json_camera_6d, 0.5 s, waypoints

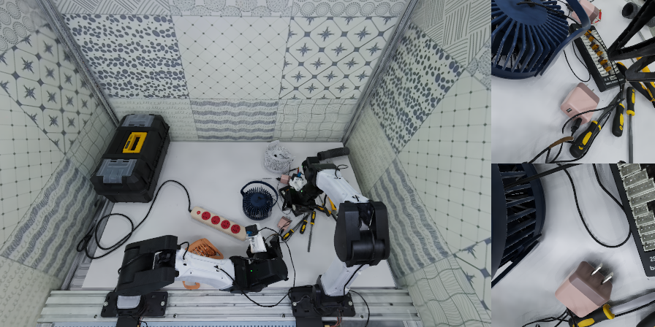R 174 177 871, -36 61 71, 93 22 29, 53. L 86 268 795, 34 -37 86, 84 -29 -46, 50. Camera 884, 0 -62 -78
{"right": {"position": [0.174, 0.177, 0.871], "rotation": [-0.022, -0.763, 0.646, 0.931, 0.220, 0.291], "gripper": 0.053}, "left": {"position": [0.086, 0.268, 0.795], "rotation": [-0.420, -0.882, -0.213, 0.840, -0.290, -0.458], "gripper": 0.050}}

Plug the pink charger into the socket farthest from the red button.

{"right": {"position": [0.173, 0.172, 0.878], "rotation": [-0.028, -0.777, 0.629, 0.926, 0.218, 0.310], "gripper": 0.053}, "left": {"position": [0.090, 0.262, 0.785], "rotation": [-0.465, -0.858, -0.218, 0.815, -0.319, -0.484], "gripper": 0.051}}
